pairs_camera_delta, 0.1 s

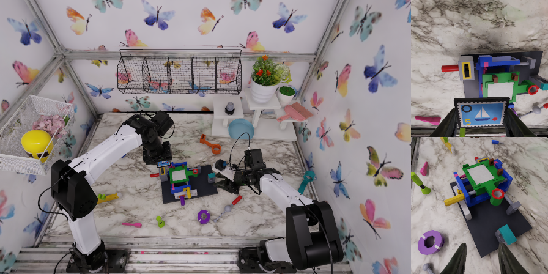R 50 176 829, -79 20 58, 26 -75 61, 37. L -172 95 826, 9 52 85, 98 -20 3, 55. Camera 881, 1 -63 -77

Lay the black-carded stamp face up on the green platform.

R: position x=+0 y=+0 z=+0 rotation rx=+0.1 ry=+0.0 rz=+0.0 grip=-1 | L: position x=+46 y=+34 z=+21 rotation rx=-7.1 ry=-5.6 rz=+0.5 grip=-4
